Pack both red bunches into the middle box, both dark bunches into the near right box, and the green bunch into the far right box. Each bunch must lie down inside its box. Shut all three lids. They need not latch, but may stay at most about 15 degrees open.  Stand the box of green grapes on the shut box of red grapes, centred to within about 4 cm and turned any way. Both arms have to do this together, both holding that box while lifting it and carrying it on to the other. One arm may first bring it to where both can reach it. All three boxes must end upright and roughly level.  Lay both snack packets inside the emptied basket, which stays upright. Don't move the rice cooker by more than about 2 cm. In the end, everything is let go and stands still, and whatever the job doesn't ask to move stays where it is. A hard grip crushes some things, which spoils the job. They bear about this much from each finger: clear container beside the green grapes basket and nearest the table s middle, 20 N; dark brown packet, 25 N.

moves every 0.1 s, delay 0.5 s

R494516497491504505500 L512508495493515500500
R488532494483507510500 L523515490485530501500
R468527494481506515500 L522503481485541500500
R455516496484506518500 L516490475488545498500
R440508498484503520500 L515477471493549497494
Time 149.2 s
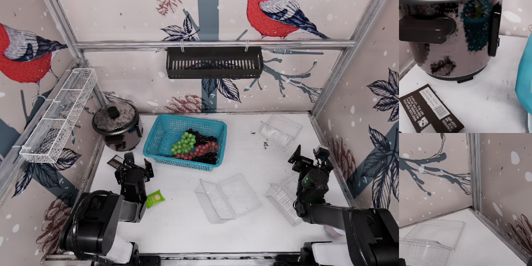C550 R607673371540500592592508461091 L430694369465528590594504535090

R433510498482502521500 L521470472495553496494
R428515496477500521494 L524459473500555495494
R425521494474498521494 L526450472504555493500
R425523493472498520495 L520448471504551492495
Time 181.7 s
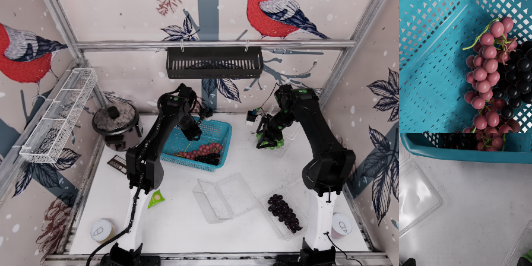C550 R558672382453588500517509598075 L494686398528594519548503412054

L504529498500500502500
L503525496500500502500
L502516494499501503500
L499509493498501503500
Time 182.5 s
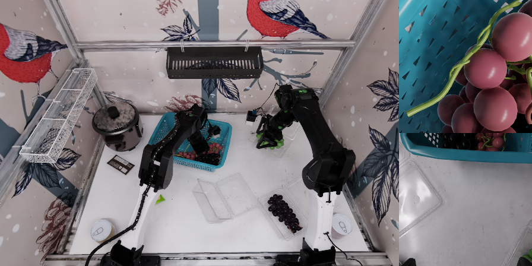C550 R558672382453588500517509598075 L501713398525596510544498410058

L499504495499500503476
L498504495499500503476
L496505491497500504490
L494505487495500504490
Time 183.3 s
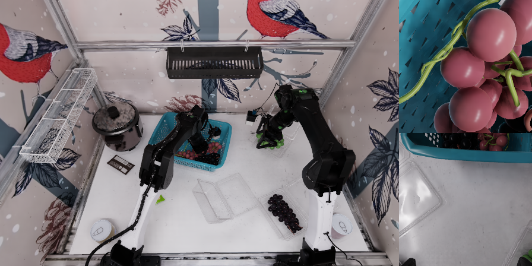C550 R558672382453588500517509598075 L502714398525596510544498410031

L503440501508502495490
L504427501512504493490
L504417491514511492490
L505404484516517491490
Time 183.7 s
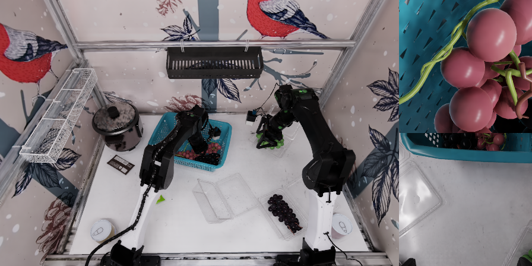C550 R558672382453588500517509598075 L501712396522597507544497410030

L508413466514530493490
L512431450510539496490
R500500503501501500500 L514453438505546500490
R500500505502503500500 L516465434503549502490
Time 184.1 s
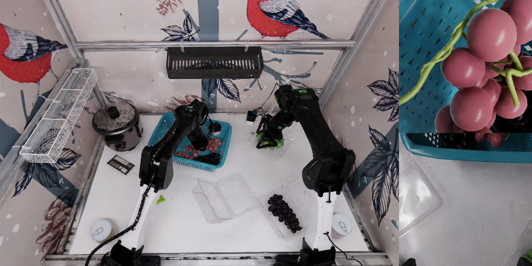C550 R558672382453588500517509598075 L501702396523597510543499410029

R490500509503504500500 L515472435503549502490
R481500512504505500500 L512473435503549502490
R459499514505505500495 L511475437504548501490
R441502514505505499495 L512478439504548500490
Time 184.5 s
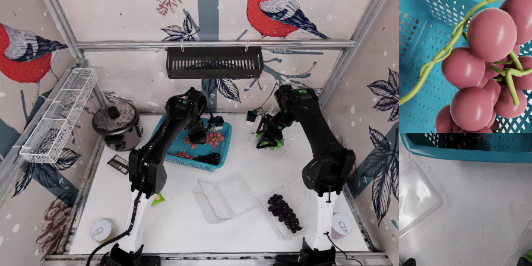C550 R558672382453588500517509598075 L501680387529595515519509402029

R429506512505504499495 L511485438503548500490
R425510514504504499500 L511490439503547501490
R435512514503504498500 L510494441502544501490
R445511513503504498500 L510495445502541500490
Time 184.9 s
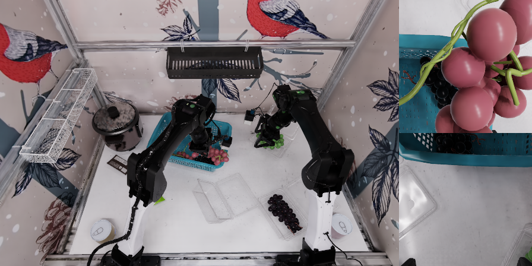C550 R555673384453588503519507598074 L505677369526597501472508404029

R460508509503502498500 L507493456501529499490
R471504507503500499500 L503490466501519498490
R484502507 L500487480501510497490
R495504504 L498485490502505496490
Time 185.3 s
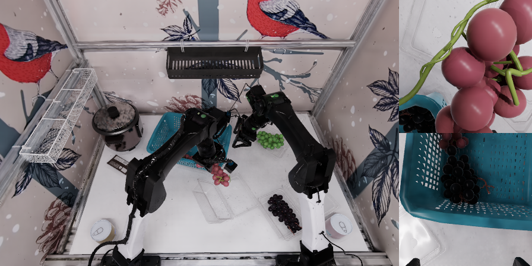C550 R531674385452587504516504599069 L510678351520598490432506427029

R500505501499503497500 L498484496502502496490
R501505501500503497500 L498485496501501496490
R501505502500502497500 L498485496501501496490
R500504502500502498500 L498485496501501496490
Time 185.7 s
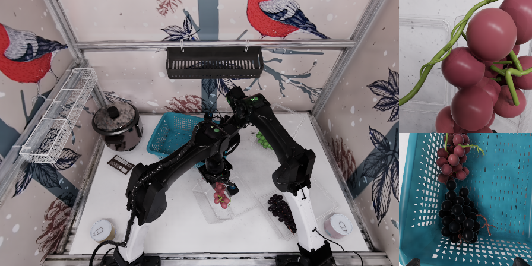C550 R517676387451587506514501599069 L513680338513598483413503450029

R499500503 L498486496501501497490
R499501502 L499491496
R498501502 L499497497
R499500502 L500500498
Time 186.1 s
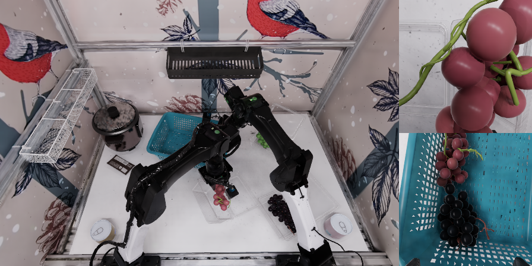C550 R516677387451587506514501599069 L513680337513598484412503452029

hold
hold
hold
hold
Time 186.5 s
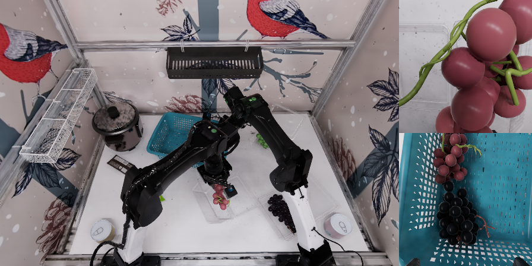C550 R516677387452588507516501599069 L512676337515598486412507453029

hold
hold
hold
L504509508504500504490
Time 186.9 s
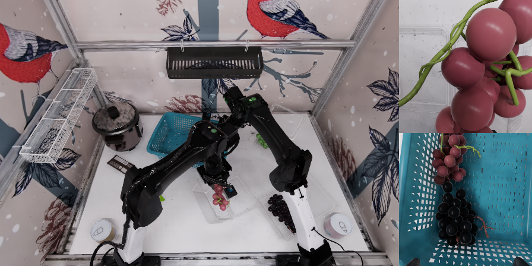C550 R516677387452588507516501599069 L512676336515598485412506454029

L508518515509500508490
R498499502501500501500 L512536514507501509490
R497497505502500502500 L515552512503502508490
R490507506 L508557506501502506490
R485517505499500503500 L499556502500502504490
R478538502495499502500 L490548498502501502490
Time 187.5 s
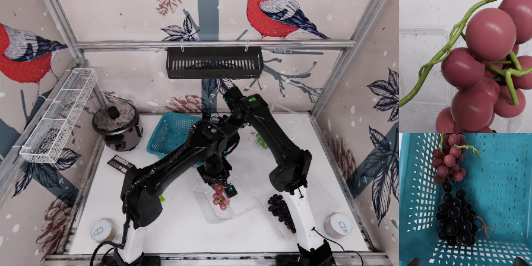C550 R516677387453588507516501599069 L512676337515598486412507454028

R472555499491498502500 L486540496503501500490
R469563498490497501506 L485532495505501499490
R470564498491497501506 L486524498506501497490
R476553498494498502505 L488521501507500497490
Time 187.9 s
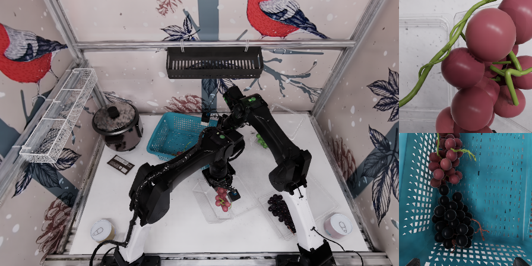C550 R515677389451587509516499599069 L515688338508599486411501455028

R480540499497499502500 L489524502505500498490
R485530499499500503500 L489524501504500500490
R487527500 L489522501503500501490
R491529496498499501500 L490514500502500502535
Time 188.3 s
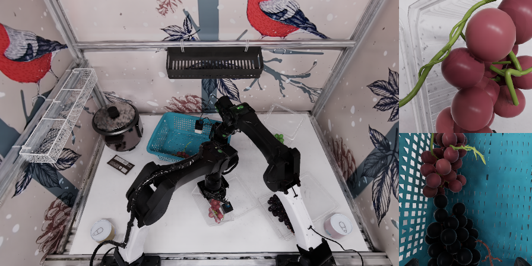C550 R508694390453588502514505599072 L509703334504598482410495456028

R495526494497499500500 L490507498501500503535
R500523491496499497500 L491505499501500503526
R502523487494499496500 L493505500
R502520488495499496460 L490504498501500503500
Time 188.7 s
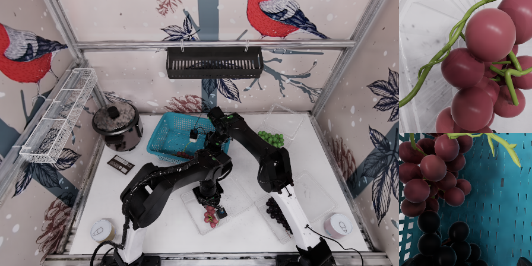C550 R503708389452588499513509599075 L505710332505598483411496456028

R502519489495499496460 L487504495499501505500
R503518492496500496460 L485494494498501506500
R505516495497500497470 L484484494498501506500
R506516496498500496479 L484471494498500506505
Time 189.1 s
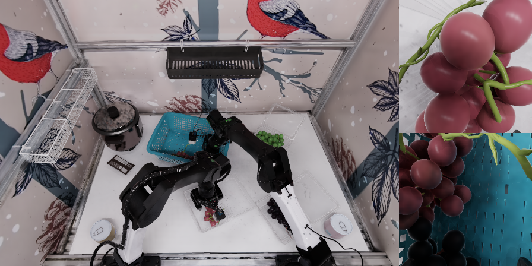C550 R502711390450587498513509599075 L504712331504598482411496455062

R506516497498501496487 L486460495498500506505
R508516494496501495488 L489446498500497504514
R511517490494501494488 L491438498500494502512
R510508489493500494490 L487448504502484498510
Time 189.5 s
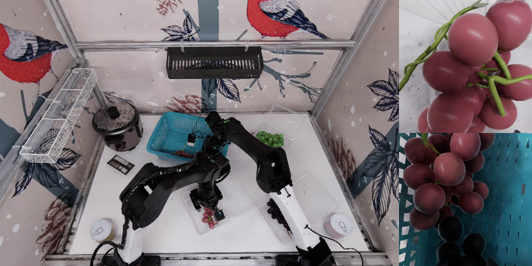C550 R501711387451587496512511599024 L503712330502598480411493456062

R510498488493500494490 L484461509504474494500
R507482492496500496490 L465479510502461494500
R505467494499500499490 L452491509500452493500
R503446496503500503490 L442498508499446493500
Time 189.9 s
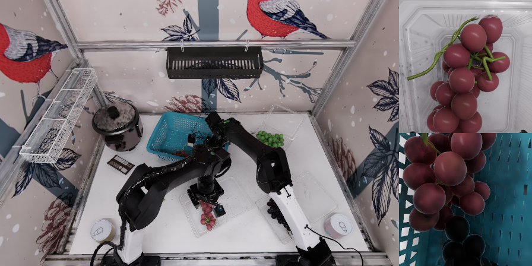C550 R501712387451587496511511599018 L503700330502598480411492455074

R500429497507500508490 L440498508499444493500
R503415496509502509490 L441498508499445492500
R505400495511504510490 L441498508499445492500
R507398499513508511490 L441500508499446492500
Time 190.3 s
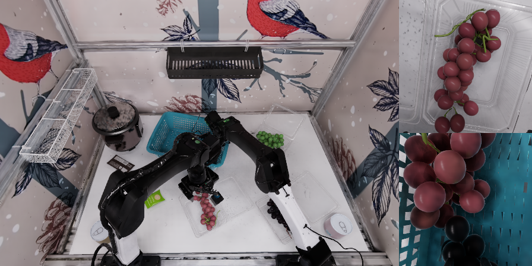C550 R501711387453588494512513598018 L496687333513598486426500433081

R508405504514511510490 L441500507499447492500
R521424495510519508490 L446501506500452493495
R533440484507526506490 L450502505500457494495
R552456464502533504490 L463503503500470497500
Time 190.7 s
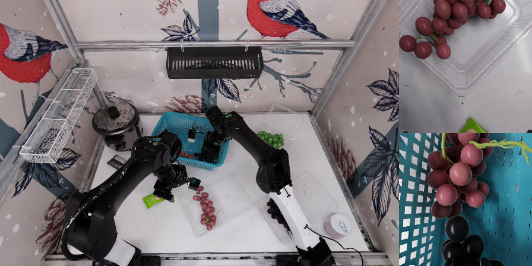C550 R502700387451587497513511599018 L474685334525597496475502403081

R560456459503537504490 L472504502500480499500
R565462454503539504490 L486504501500490500500
R567469452502540502490 L494505500500495500500
R567479450500539501490 L499504500
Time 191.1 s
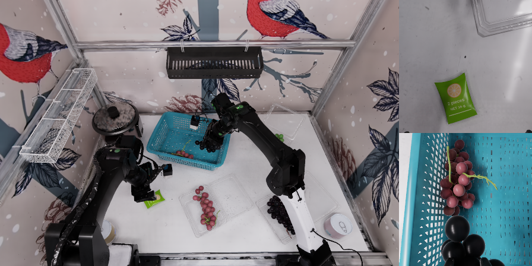C550 R506681384448585509523504597018 L454684335530595511530501405078

R568486448499539500490 L499504500
R567494449501538500490 L499504500
R566500449502537500490 L500504500
R563509450503535501490 L499504501
